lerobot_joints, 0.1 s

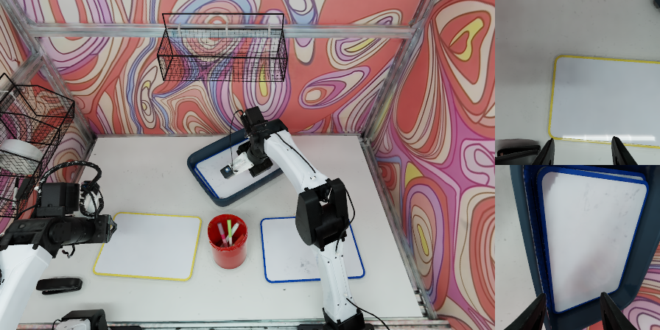R joints 24 129 124 -64 -4 -101, 472 -84 140, 31 21 -93, 76 53 37, 53. L joints 2 56 53 -57 0 2, 238 309 172, 49 0 -87, 1 -100 0, 52. Camera -120 -74 868, 63 0 -77, -1 -100 0
{"right_j1.pos": 23.7, "right_j2.pos": 128.7, "right_j3.pos": 123.7, "right_j4.pos": -63.8, "right_j5.pos": -4.3, "right_j6.pos": -100.6, "right_grip.pos": 55, "left_j1.pos": 1.8, "left_j2.pos": 55.7, "left_j3.pos": 52.8, "left_j4.pos": -57.4, "left_j5.pos": 0.3, "left_j6.pos": 2.1, "left_grip.pos": 53}

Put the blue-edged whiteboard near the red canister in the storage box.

{"right_j1.pos": 23.7, "right_j2.pos": 126.2, "right_j3.pos": 125.1, "right_j4.pos": -67.5, "right_j5.pos": -4.3, "right_j6.pos": -100.4, "right_grip.pos": 56, "left_j1.pos": 1.8, "left_j2.pos": 55.7, "left_j3.pos": 52.8, "left_j4.pos": -57.4, "left_j5.pos": 0.3, "left_j6.pos": 2.1, "left_grip.pos": 53}
